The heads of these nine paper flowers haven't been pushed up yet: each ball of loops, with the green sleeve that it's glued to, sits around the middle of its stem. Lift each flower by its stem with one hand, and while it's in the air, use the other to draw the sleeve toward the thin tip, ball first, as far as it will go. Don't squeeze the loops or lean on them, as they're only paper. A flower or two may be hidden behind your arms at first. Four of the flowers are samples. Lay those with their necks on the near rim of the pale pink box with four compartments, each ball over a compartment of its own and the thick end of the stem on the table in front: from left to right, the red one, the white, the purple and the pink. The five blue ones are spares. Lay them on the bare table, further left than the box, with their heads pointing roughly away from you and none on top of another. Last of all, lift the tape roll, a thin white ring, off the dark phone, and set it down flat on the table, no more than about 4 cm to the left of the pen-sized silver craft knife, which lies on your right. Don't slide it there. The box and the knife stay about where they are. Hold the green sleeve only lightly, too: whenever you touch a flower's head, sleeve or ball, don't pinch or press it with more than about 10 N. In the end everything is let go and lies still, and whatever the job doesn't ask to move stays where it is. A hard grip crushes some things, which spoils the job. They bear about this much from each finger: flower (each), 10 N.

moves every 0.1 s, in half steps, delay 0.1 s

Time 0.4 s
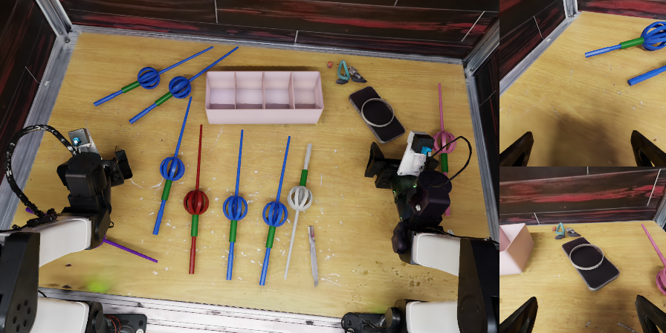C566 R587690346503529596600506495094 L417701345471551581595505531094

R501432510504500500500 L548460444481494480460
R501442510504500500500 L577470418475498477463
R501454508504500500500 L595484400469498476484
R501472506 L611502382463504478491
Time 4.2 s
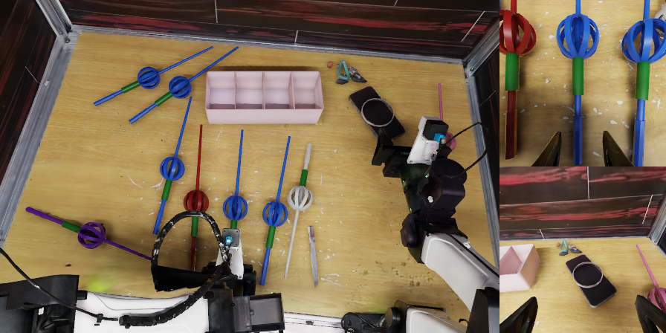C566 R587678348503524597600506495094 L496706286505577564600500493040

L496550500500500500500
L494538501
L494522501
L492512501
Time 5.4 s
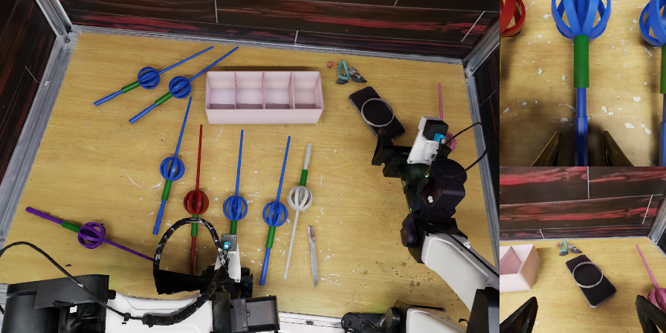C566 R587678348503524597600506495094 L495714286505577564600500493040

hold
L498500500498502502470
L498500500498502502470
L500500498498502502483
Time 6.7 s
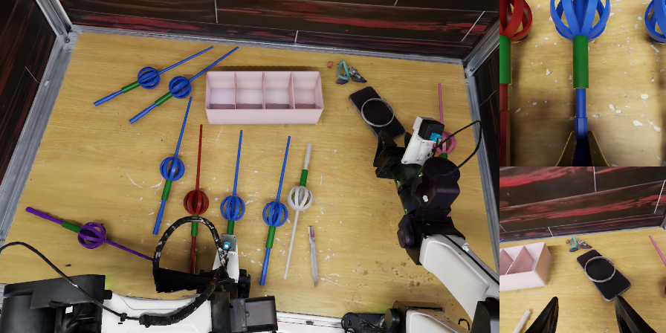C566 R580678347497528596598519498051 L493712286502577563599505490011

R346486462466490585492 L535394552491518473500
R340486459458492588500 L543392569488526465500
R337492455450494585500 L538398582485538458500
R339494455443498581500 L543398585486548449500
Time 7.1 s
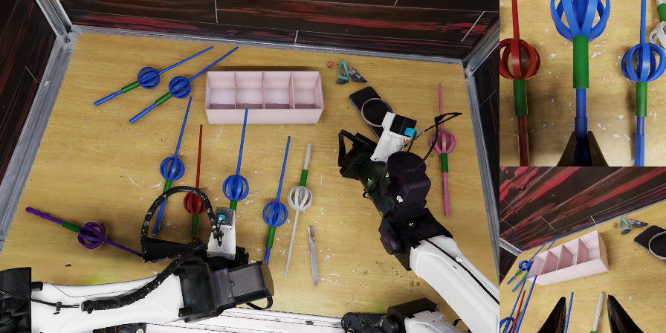C566 R548671342469533589580559506040 L494696297516580558599491485011

R346496458442500569500 L540406580484558450500
R352500461441502562500 L539412570486566449500
R381504468449504546500 L538416566486566453500
R404502473458506535500 L543406569488564451500
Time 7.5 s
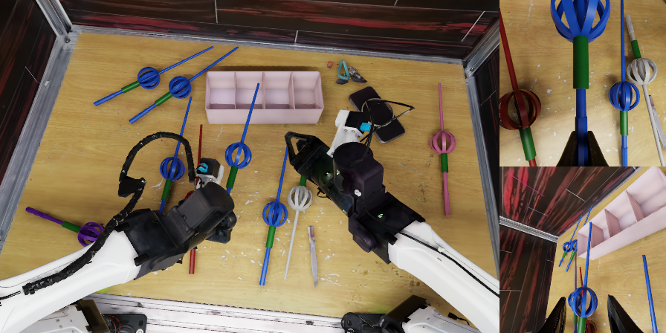C566 R520666336450540577557582494040 L492688312540581544591470472011

R445506482470508520500 L544404567495554456500
R468508488479508511500 L537420558496544464500
R493514491484508504500 L532442532499534474500
R501516494490506501500 L527454521499524478500
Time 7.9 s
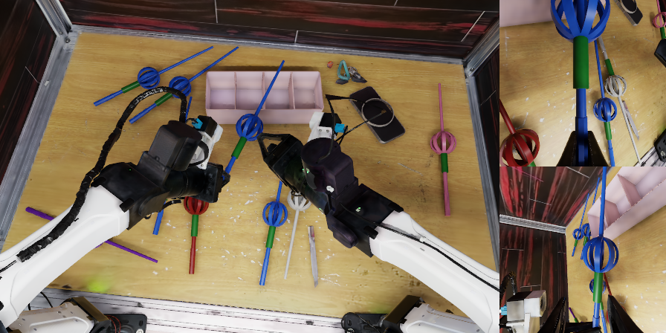C566 R512664334447542574548586486040 L494679324556576533581457460011

R503514496492506499500 L523462509502516484500
R503514496494504497500 L521464508504512485500
R503514496494504497500 L519466508506508487500
R503512496496502497500 L517466510506506487500
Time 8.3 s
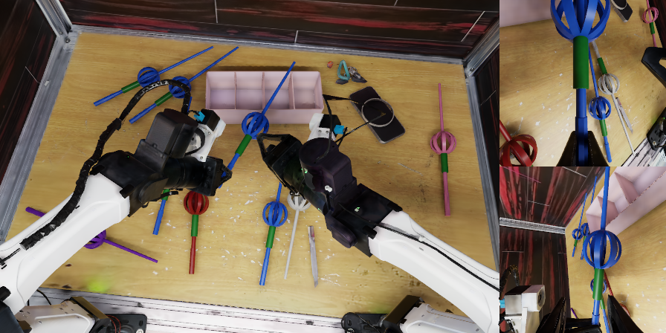C566 R512665334448543574547586483040 L495678324561575527577453457011

R502510496 L518466512508504487500
R502506498 L516466512508504487500
R502504498 L514468512509504489500
L512472513507502491500
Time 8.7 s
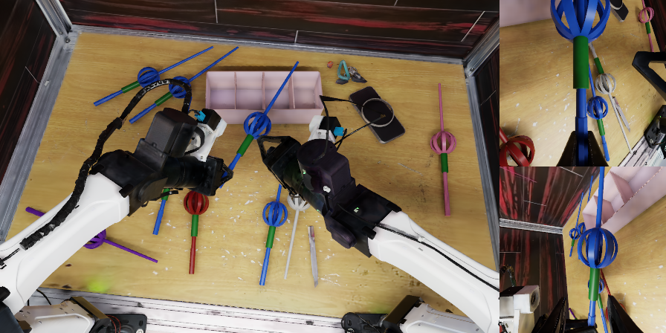C566 R513666334449545573548586481040 L496676324563573527575451455011

L509480509505502493500
L504490503
hold
hold
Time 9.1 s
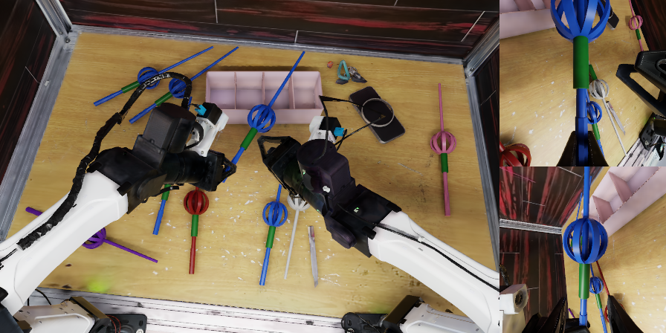C566 R513666334449545573548585481040 L497674326566570528573450453011

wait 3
R495500505500502502500
R487500510
R474508517500504504500
R463510527501504506500
R457514529501504506500
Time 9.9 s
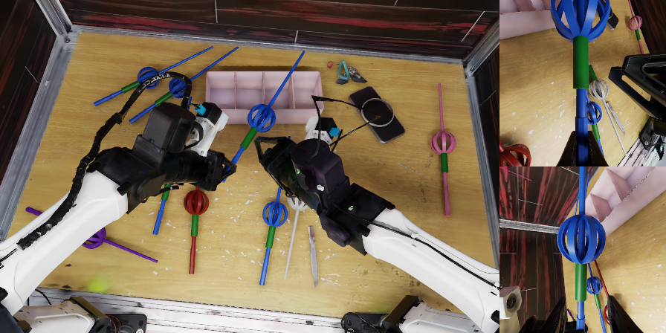C566 R510669335450547572549585479040 L497674326566570528573450453011

R455512532501504506500
R463504527503504506500
R470498522503502506500
R484492514505502505500
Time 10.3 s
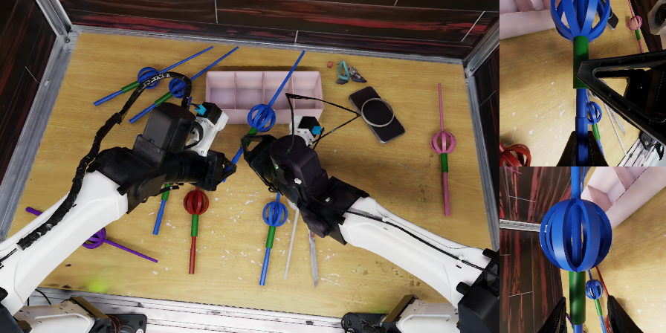C566 R504674338450549572549584477040 L497674326566570528573450453011

R491488511505502505500
R493488509505502505500
R495490507502502504500
R495492507502502504489
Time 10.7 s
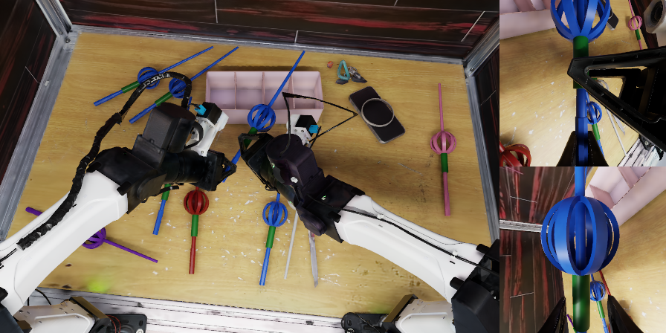C566 R503673339450548572548585477040 L497674326566570528573450453011

R495492507502502504489
R497494504502502504494
R496494502
R498496502
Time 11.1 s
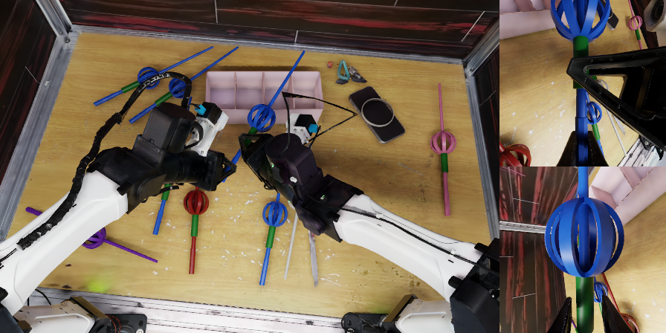C566 R503673339450547573547585478029 L497674326566570528573450453011

hold
R500500500500500500484
R500500500500500500484
R502502500500500498491
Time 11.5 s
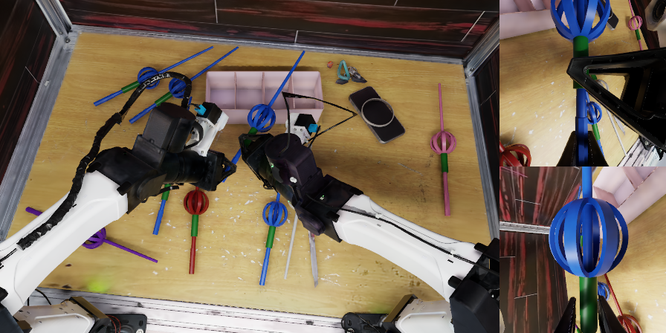C566 R503672339450546573546586478019 L497674326566570528573450453011

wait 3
R500498502500498500500 L498504496
R500498504 L497504492
R506498513500496500500 L492504485
R511496521 L487504479
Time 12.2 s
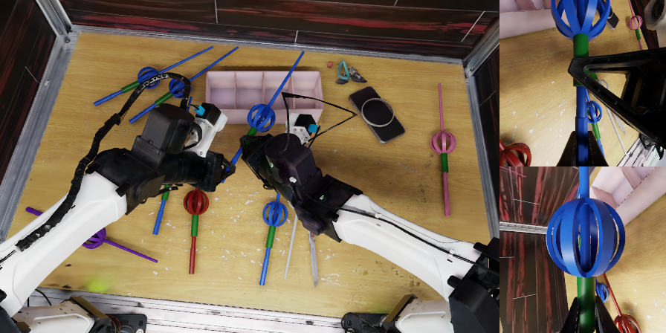C566 R503673339450546573547586478015 L496674325566570528573450453011

R514492529 L482504470
R518490536 L480504464
R521492540 L477504460
R521494542 L477506458
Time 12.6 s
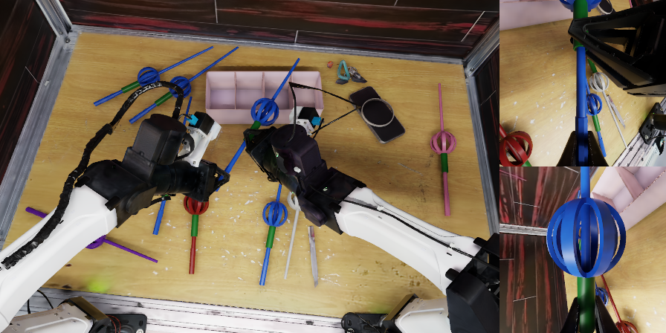C566 R505672344450546573547585478015 L493674320566570528573450453011

R521496542 L477508458
R521496538 L479508458
R520496536 L481508460
R520496532 L482506464
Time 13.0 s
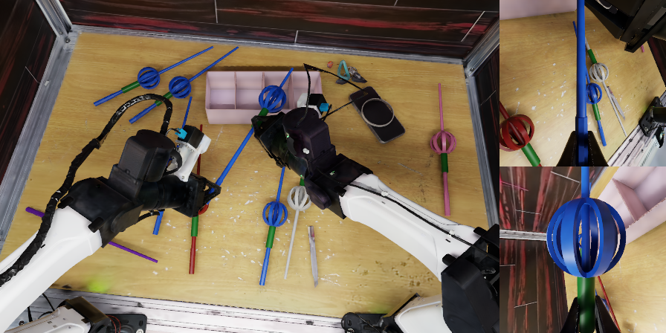C566 R509671352450546574547586479015 L489674313566569529573450453011

R515498524 L484506472
R512502519498498500500 L489506479
R507504509 L494508485
R505506507 L497508488
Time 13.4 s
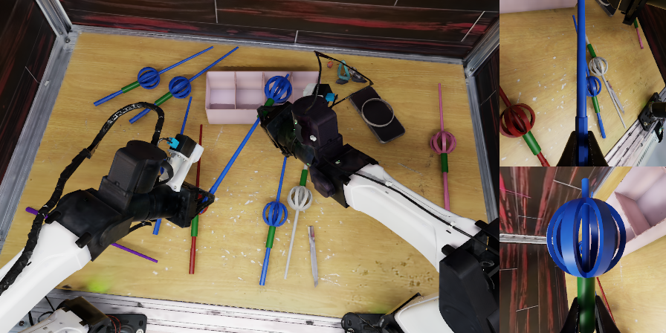C566 R511670355450545574546586479015 L487674310566569529573450453011

R507504505 L499508490
R507504507 L499506490
R507504505 L499506492
R504504503 L499506492
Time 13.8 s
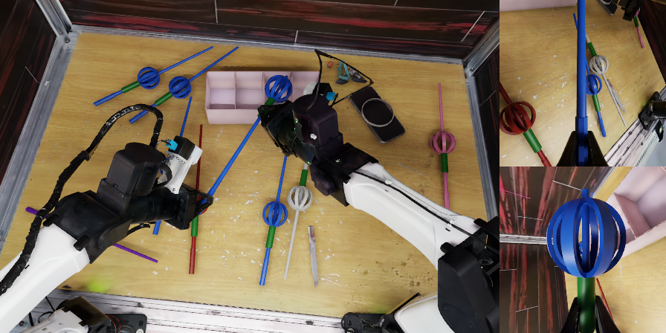C566 R512670356450545574546586479015 L486674309566569530573450453011

R504504503 L501506494
R504504503 L501506494
R504504503 L501506494
R506502503 L501506494
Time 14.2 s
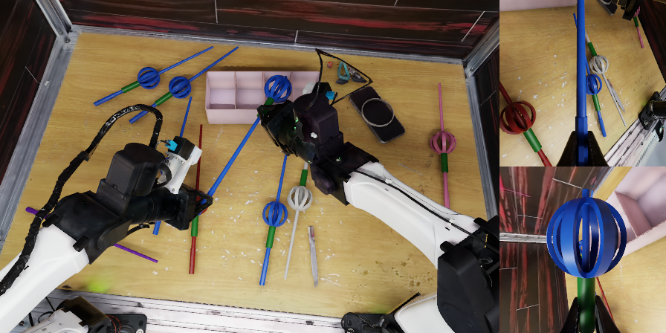C566 R511671356449545573546586479015 L486674309566569530573451453011

R506502503 L501506494
R504502503 L501506494
R504500503 L499506494
R504498503 L500506496
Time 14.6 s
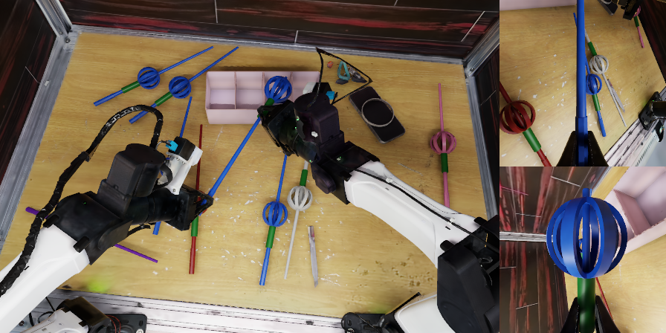C566 R512671356448546572547586478015 L486675309566569530573451453011

R504498503 L500504496
R504498503 L500504496
R504498503 L500504496
R504498503 L500504496
R504498503 L500504496
R504498503 L500504496
R504498503 L500504496
R504498503 L500504496
R504498503 L500504498
R502498504
R504496503502502500535
R506496501502502500535
R499498492498498500520 L503494506
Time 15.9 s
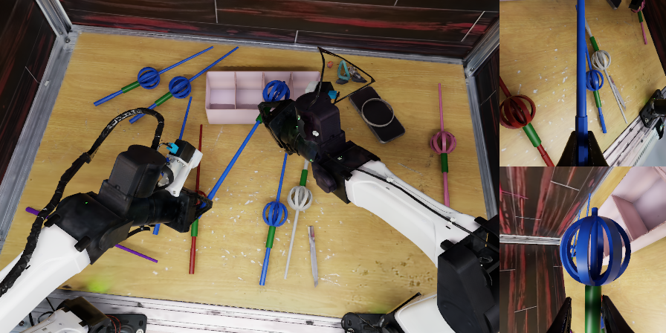C566 R515671358452546575547586478049 L485677307563573526575451455011

R485502478496490500500 L508484513509500493500
R492496465494488501500 L510482515509500493500
R498490454494486501500 L508482513509500493500
R497490428492482499500 L502484516509498495500
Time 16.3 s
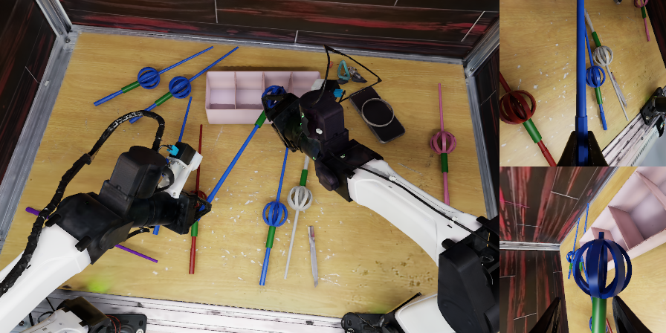C566 R516670359453545576547586477050 L485677307564573526575451455011

R494500404490478497500 L494488517509496495500
R469532375481470490500 L464498522510486497500
R447558359472466485500 L437506530510478499500
R418584337463458474500 L397512545514466502500
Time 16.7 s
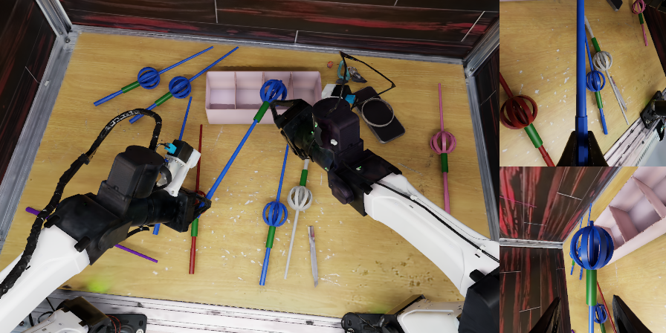C566 R518666350451545575547586479050 L483677309564571530575450457011

R413600327455458463500 L374514554517460506500
R420604324454460449500 L350522560518456514500
R428600325452464439500 L340526564518456518500
R434588337455468427500 L337528566517460526500
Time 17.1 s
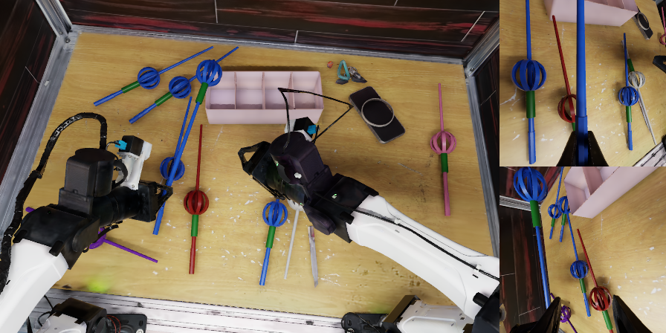C566 R503676328447563557565573478050 L462681318552570548585454475011

R446588339458470416500 L335528566514466533500
R455586344466472405500 L333530567511476539500
R466580349474472398500 L327534567508482545500
R472576366483474405500 L325526570508492549500
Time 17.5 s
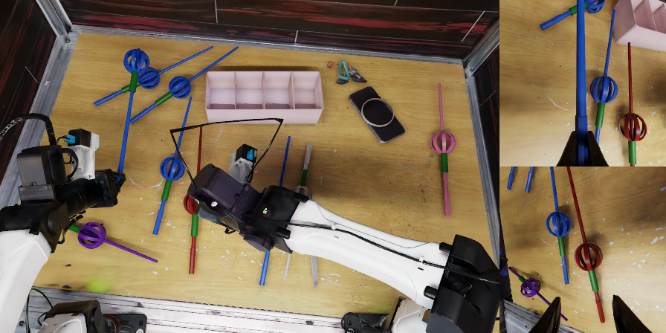C566 R485683308464585540588545484050 L435689327531575559594465495011

R480572382489476413500 L324514576508502553500
R501568407494482430500 L335514572506508552500
R507562425495486444500 L349518565502512548500
R529548444495492458500 L383520548499514538500
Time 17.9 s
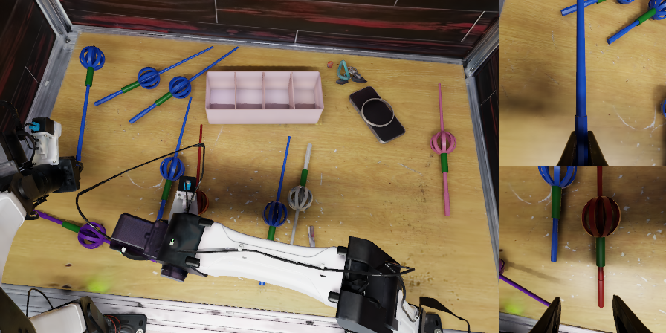C566 R471693294489593536599513496050 L406696338511580558599486500011

R535534457494496468500 L408518537498512531500
R538524463493498475500 L440510523501508522500
R534518466491498479500 L461506515500506516500
R530518464490498481500 L475498509501502512500
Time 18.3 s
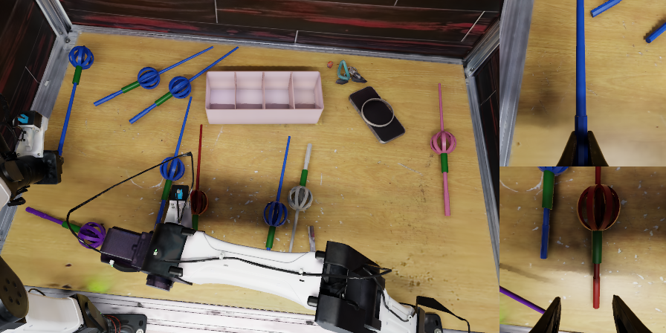C566 R472695293495593537600507497050 L397700341507582557600495496011

R528520464490496483500 L479496507501500510500
R528520464490496483500 L481494506501500508500
R526520465490496483500 L480494504501500506500
R526518467490498485500 L482494504499498506500
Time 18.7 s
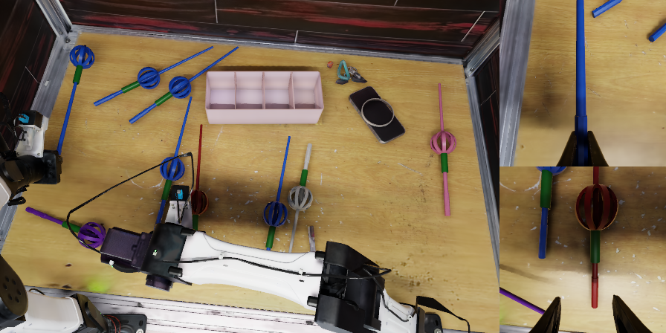C566 R472695293496593537600505497050 L397700342506582557600497494011

R521518471492498487500 L482494504
R516512482493500491500 L486496504
R513510490495500495500 L492498501
R508506497 L496502497
